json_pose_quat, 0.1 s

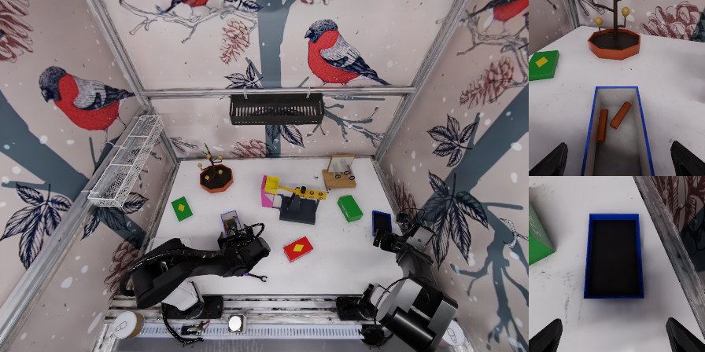R 238 -445 64, 62 -18 -77, -28 -96 0, 89. L 261 179 86, 86 33 -38, 36 -93 0, 87. Camera -121 34 899, 64 2 -77, 1 -100 -2
{"right": {"position": [0.238, -0.445, 0.064], "rotation": [0.048, 0.931, -0.132, 0.338], "gripper": 0.089}, "left": {"position": [0.261, 0.179, 0.086], "rotation": [0.102, -0.815, -0.153, -0.549], "gripper": 0.087}}

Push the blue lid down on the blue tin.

{"right": {"position": [0.256, -0.455, 0.065], "rotation": [0.067, 0.920, -0.132, 0.364], "gripper": 0.090}, "left": {"gripper": 0.088}}
